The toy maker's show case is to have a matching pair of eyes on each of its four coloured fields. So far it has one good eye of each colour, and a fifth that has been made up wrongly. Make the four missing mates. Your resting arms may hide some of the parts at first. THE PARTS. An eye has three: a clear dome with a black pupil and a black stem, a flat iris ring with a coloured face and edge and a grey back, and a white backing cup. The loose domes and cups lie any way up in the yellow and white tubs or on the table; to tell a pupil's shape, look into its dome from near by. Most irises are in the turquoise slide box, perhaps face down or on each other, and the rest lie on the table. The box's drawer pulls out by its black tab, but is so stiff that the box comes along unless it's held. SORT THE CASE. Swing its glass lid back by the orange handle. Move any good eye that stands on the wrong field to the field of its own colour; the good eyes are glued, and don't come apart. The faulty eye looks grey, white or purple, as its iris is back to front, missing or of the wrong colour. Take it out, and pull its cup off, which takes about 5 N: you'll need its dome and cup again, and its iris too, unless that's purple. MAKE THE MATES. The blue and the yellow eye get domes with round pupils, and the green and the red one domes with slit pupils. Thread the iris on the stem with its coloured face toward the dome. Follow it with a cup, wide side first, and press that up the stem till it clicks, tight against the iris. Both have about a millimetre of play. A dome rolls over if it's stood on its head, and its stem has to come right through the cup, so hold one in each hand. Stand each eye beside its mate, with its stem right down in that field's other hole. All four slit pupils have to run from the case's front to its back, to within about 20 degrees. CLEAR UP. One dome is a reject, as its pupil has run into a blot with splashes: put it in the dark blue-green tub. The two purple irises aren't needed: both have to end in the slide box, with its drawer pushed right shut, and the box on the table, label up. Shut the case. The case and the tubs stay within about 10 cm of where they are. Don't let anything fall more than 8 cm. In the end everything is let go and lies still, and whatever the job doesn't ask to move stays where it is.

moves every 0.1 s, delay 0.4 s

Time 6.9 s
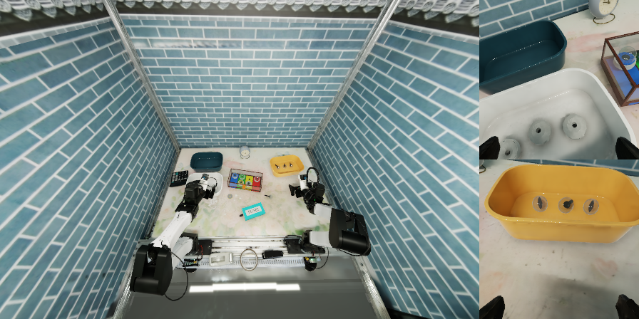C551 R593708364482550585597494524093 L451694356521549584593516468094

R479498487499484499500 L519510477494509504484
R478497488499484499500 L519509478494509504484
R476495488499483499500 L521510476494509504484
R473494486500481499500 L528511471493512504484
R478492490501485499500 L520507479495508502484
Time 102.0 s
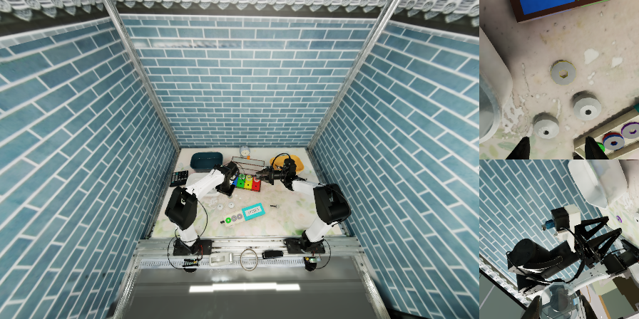C551 R523675359400507499506583445030 L479704344501600503592500461046

L503519504501497499500
L501520501
L500519500
L501517501
L501516501499498500500
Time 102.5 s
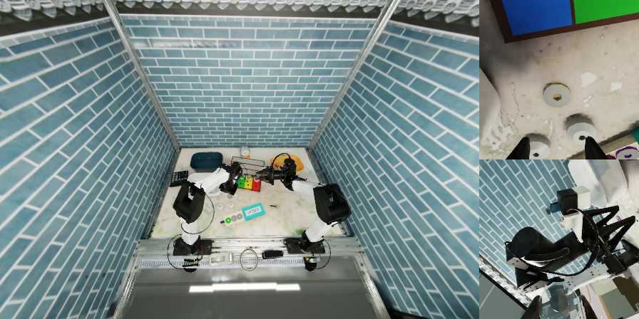C551 R523675359400507499506583445030 L483710348500600501594501465045

L501517500
L500514499
L499511498
L499509497
L499508497
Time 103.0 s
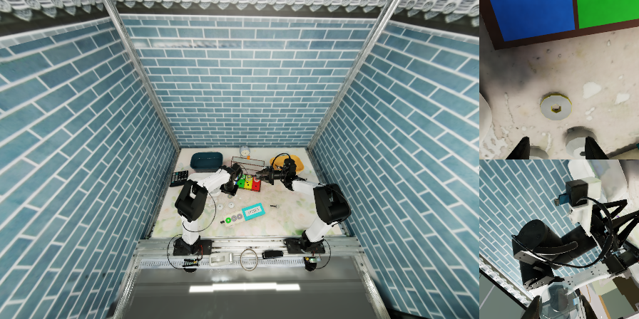C551 R523675359400507499506583445030 L483715348500600501594501466045

L499507497
L500504499
L500502499
hold
hold
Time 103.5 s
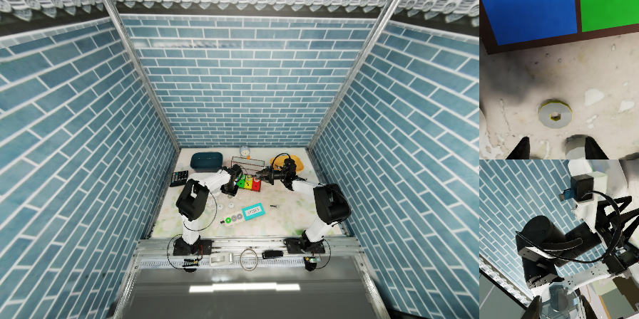C551 R523675359400507499506583445030 L483717348500600501594501467045

hold
hold
hold
L498505499
L497510499
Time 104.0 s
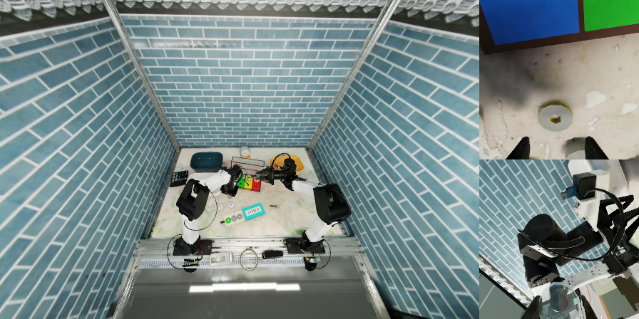C551 R523675359400507499506583445030 L483718348500600501595501468045

L498509499
L499510501
L500509503502499499500
L500509503
L500506504
L501506504
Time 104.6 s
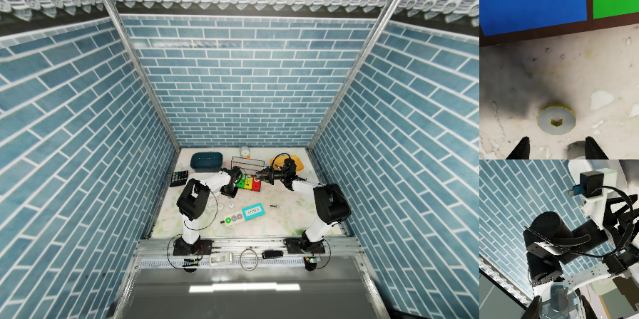C551 R523675359400507499506583445030 L482720347499600500595501468045

L501507504
L500509503
L500508502
L500505502
L499504501
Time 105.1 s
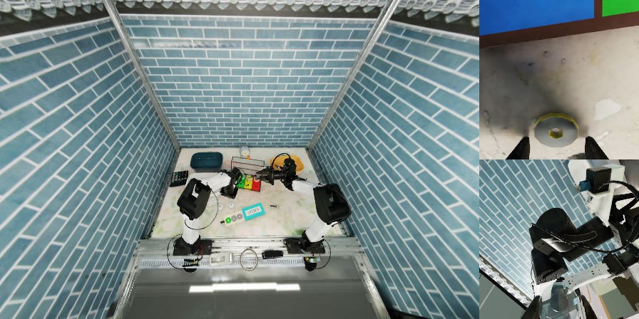C551 R523675359400507499506583445030 L483723347499600501595501468045

L499504501
L499504501
L499504501
L499504501
L499504501
L499504501
L499504501500500500492
L499504501500500500492
L499504501500500500484
L499504500499500501484
L498504500499500501484
L498504500499500501492
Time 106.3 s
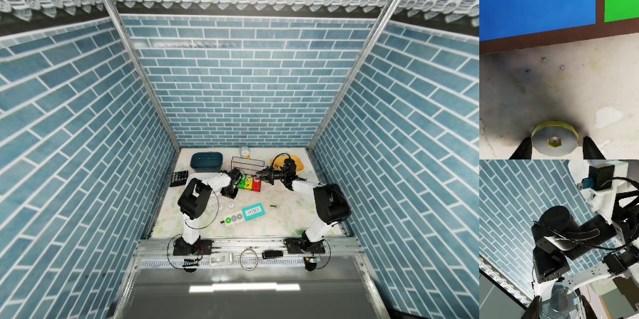C551 R523675359400507499506583445030 L483725347500600501595501468040

L498504500499500501492
L498504500499500500492
L499504500
L499504500
L499504500
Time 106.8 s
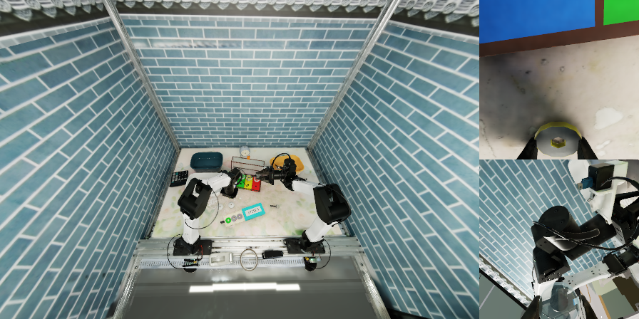C551 R523675359400507499506583445030 L483725348500600501595501468033

L499504500
L499504500
L499504500
L499504500
L500491501
L501479502
L504471503504501494490
L507465505509502488490
L510460503513502482490
L513454505517503478490
L517450509519504476490
L520450511520504476490
L523449511520504476490
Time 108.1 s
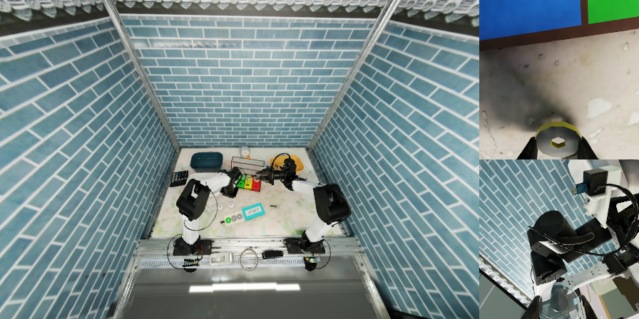C551 R523675359400507499506583445030 L484722347502600501595499468033

L524447510520504476490
L525445510520504475490
L526443510520504475490
L526442509520504474490
L527441509520504474490
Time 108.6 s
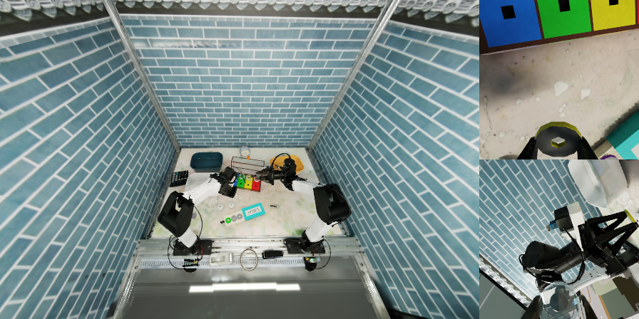C551 R523675359400507499506583445030 L488708346528594519591480464033

L528441509520504474490
L528440509521503473490
L528442509521503473490
L528442508522504473490
L529442509523504472490
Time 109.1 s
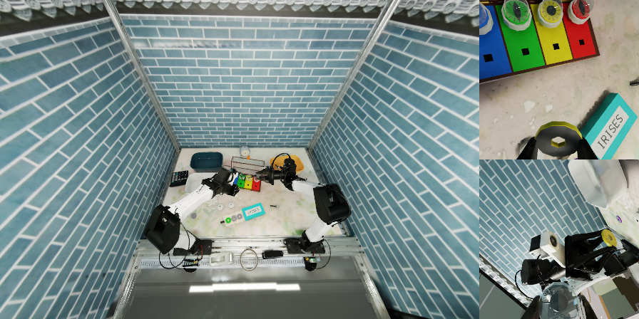C551 R523675359400507499506583445030 L495694347551579533583465456033

L528442509524504472490
L526444510524504471490
L525444510525504471490
L519448509521503477490
L514454506517503483490
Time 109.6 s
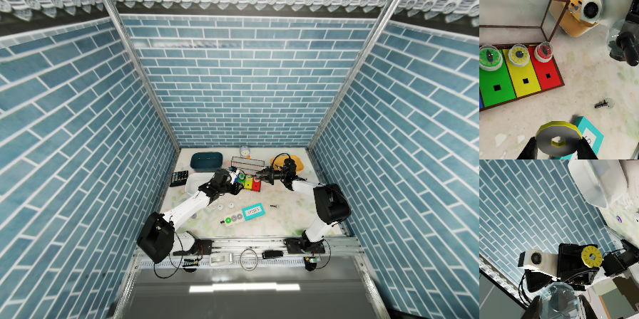C551 R523675359400507499506583445030 L502685348569558543572453449033

L509460505514502488490
L506468502511502491490
L505474501509502493490
L504477500508502494490
L503480500507501496490
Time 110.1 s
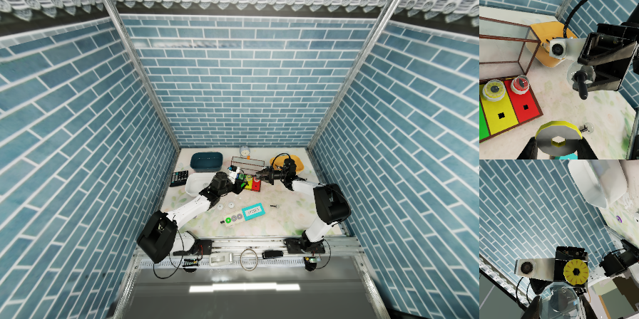C551 R523675359400507499506583445030 L508678351579536549561447441033

L502484499505501497490
L501488499503500498490
L500491499
L499494500
L499497501
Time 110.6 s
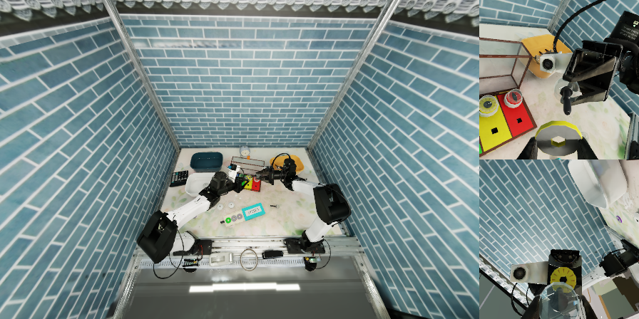C551 R523675359400507499506583445030 L509674352581529550557448437033

hold
hold
hold
L503501503
L506503504
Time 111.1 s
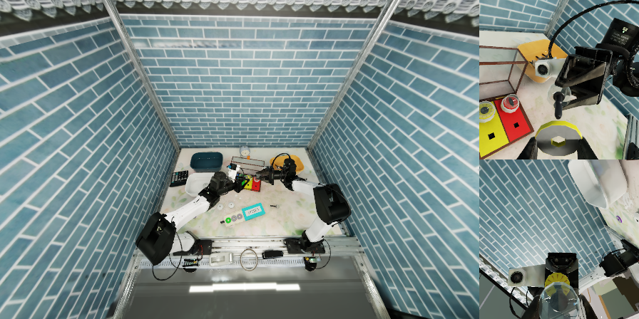C551 R523675359400507499506583445030 L510671351582526550556449435033

L508504505
L508504506
L507505507500498500490
L508504508
L509504508
L509504508
L506503508
L503501507
L502501506
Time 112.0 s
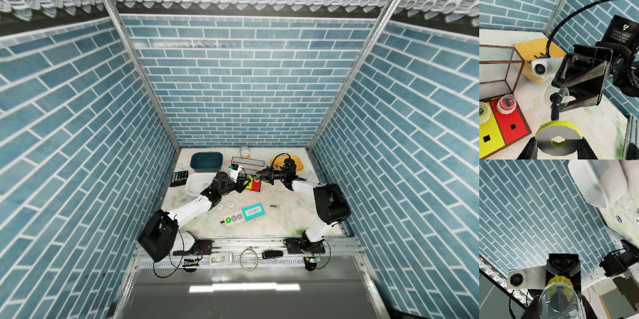C551 R523675359400507499506583445030 L512672351583526550556448435033

L502501505
L502502505
L502502505
L502502504
L501501502
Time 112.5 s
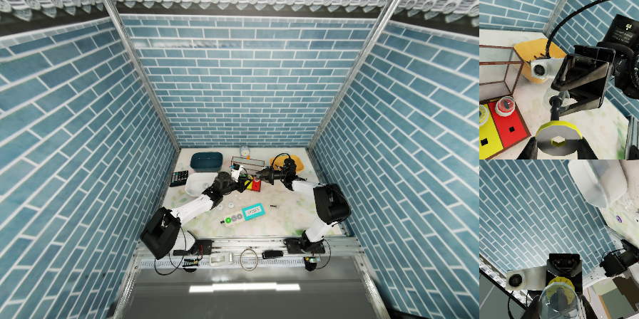C551 R523675359400507499506583445030 L514672352583526550556449435033

hold
hold
hold
hold
hold
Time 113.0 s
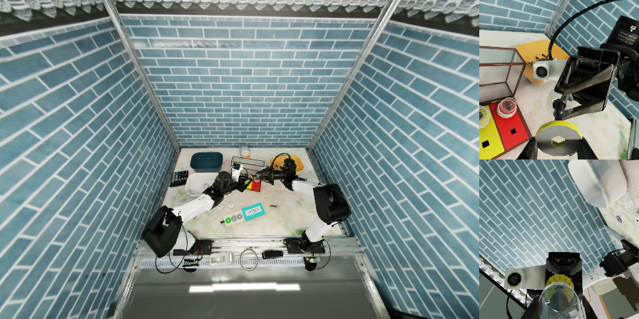C551 R523675359400507499506583445030 L514673353582526551557449436033

L501501500
L502502500
L503502501
L504502502
L503501503
L503500503
L503500502
L503501502
L503501502
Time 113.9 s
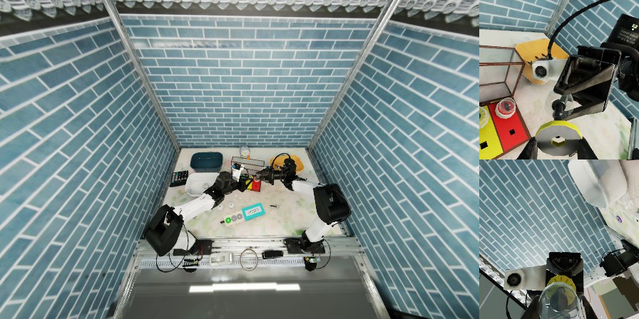C551 R523675359400507499506583445030 L515673353582526551557449436033

L504501502
L504501503
L505501503
L506502504
L507502504
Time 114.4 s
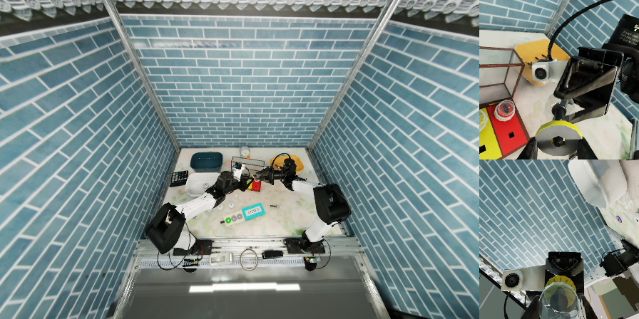C551 R523675359400507499506583445030 L516674354582526551557449436033

L506502504
L506502504
L506502504
L507502505
L505502503
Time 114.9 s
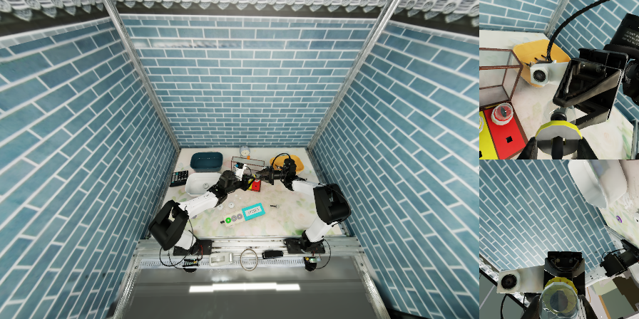C551 R523675359400507499506583445030 L519675356582526551557449436033

L502501502
hold
hold
hold
L500500500501499500519
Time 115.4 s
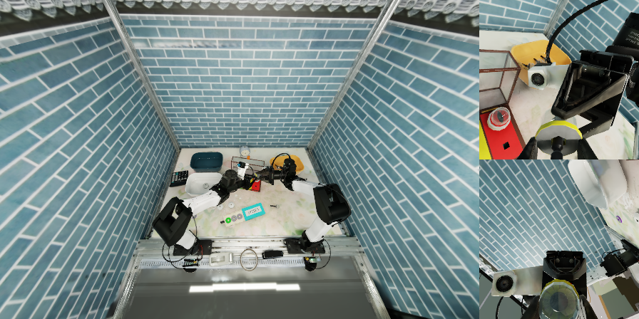C551 R523675359400507499506583445030 L521675357582526551557449435033

L500500500500499500519
L490498494500499500514
L479496488
L470493482
L465492478
L466501480495501508500
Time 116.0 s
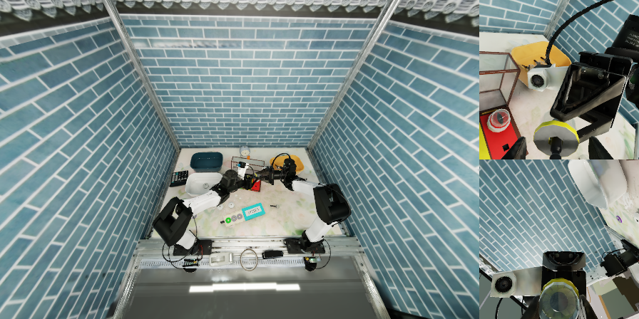C551 R523675359400507499506583445030 L522675357582525552557449435051

L471514481489502516500
L472528481485502522500
L471532480483502525500
L466536478483502526500
L462538476483502527500
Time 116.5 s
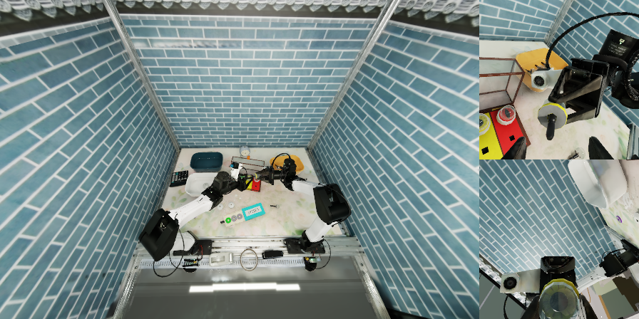C551 R523675359400507499506583445030 L513668353581522554557449435051

L459541474483502527500
L457541473483502527500
L455542473483502527506
L455540473483502526506
L465530477488502520500
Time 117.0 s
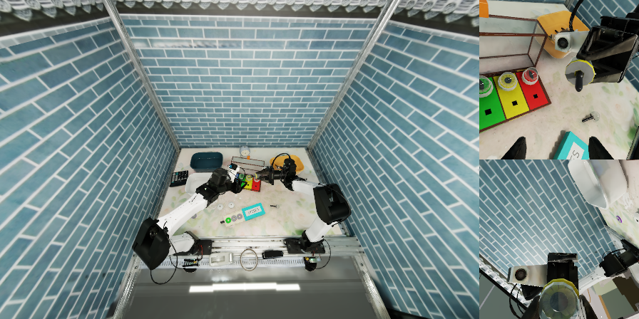C551 R523675359400507499506583445030 L504675349573548548568455442051

L466532477487502520500
L464535477486502521500
L469528481488501517500
L467530480487501519500
L466532478486502520500
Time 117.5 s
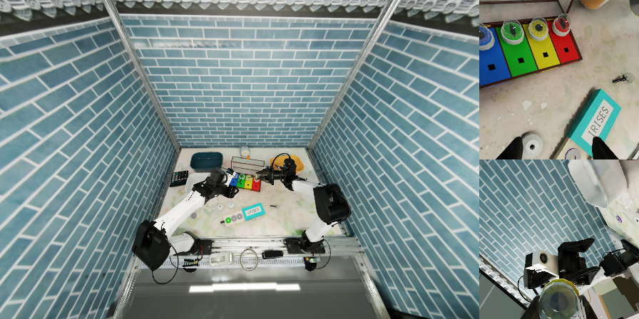C551 R523675359400507499506583445030 L491687342555575537579467449057

L462536477484502523500
L462536477484501524500
L469527479487501519500
L472522481488501517500
L475519482488501516500
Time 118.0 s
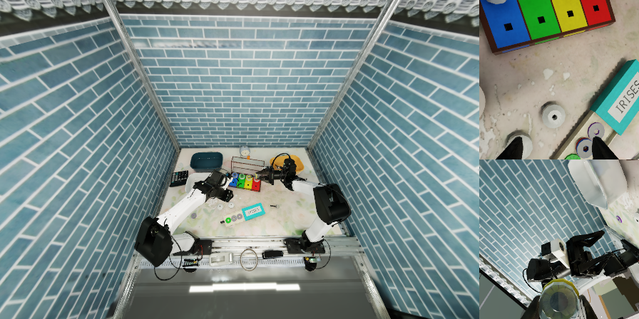C551 R523675359400507499506583445030 L482696338539588527585477452057

L477519482488501516500
L479516482489501514500
L481513483490501513500
L482511484490501512500
L484511484489501512500
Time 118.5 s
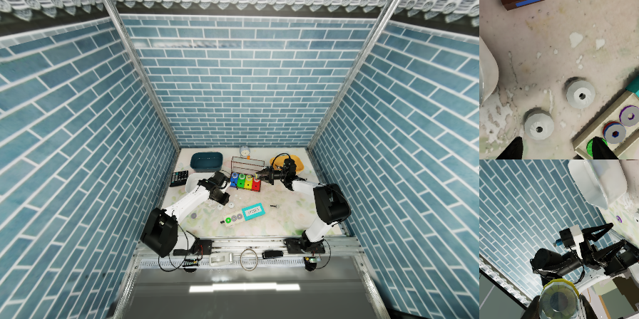C551 R523675359400507499506583445030 L475705335521596516588488454057

L484511482489502512500
L485511481489502512500
L485509481490501511500
L487506482491501509500
L488503484492501507500
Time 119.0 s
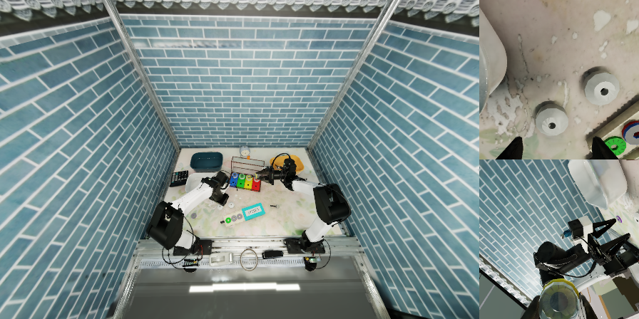C551 R523675359400507499506583445030 L471710334510599510589495455057

L489502484493500506500
L489502484493500505500
L489503484493500505500
L490503485493500504500
L492502488495500503500
